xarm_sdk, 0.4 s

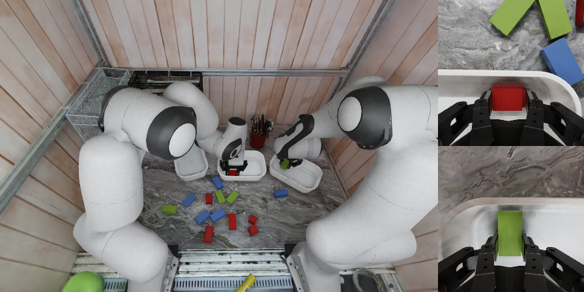R 440 -302 29, -1 1 -100, -60 -80 0, 29. L 386 -19 37, -11 1 -99, 1 100 1, 40. Camera -125 58 879, 63 -1 -77, -1 -100 0
right.set_servo_cartesian([440.2, -301.9, 29.5, -179.9, 0.5, -36.8])
right.set_gripper_position(292)
left.set_servo_cartesian([386.1, -19.2, 36.9, 179.6, -6.2, 179.3])
left.set_gripper_position(399)

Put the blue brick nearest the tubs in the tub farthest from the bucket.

right.set_servo_cartesian([440.1, -301.8, 27.4, -179.9, 0.5, -36.8])
right.set_gripper_position(442)
left.set_servo_cartesian([386.8, -20.2, 34.3, 179.6, -5.7, 179.3])
left.set_gripper_position(507)
